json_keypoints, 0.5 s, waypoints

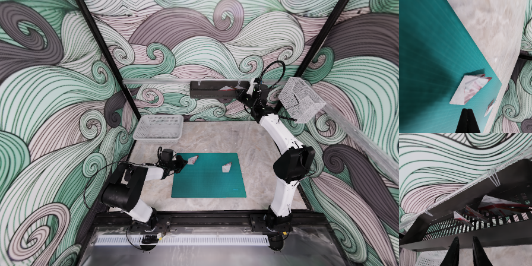R 612 -173 392, 95 29 -13, 16 -79 -60, 16. L 329 145 40, 49 -60 -63, 41 -48 78, 0. Camera -58 59 800, 65 0 -76, 0 -100 0
{"right": {"points": [498.0, -207.3, 407.6, 609.0, -158.5, 403.1, 614.7, -187.0, 381.5]}, "left": {"points": [270.4, 217.3, 115.2, 333.1, 140.1, 47.4, 324.9, 149.6, 31.9]}}

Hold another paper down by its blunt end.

{"right": {"points": [440.5, -221.3, 420.3, 544.1, -159.4, 407.3, 552.0, -187.5, 386.2]}, "left": {"points": [270.3, 217.4, 115.1, 332.9, 140.0, 47.4, 324.7, 149.5, 31.8]}}
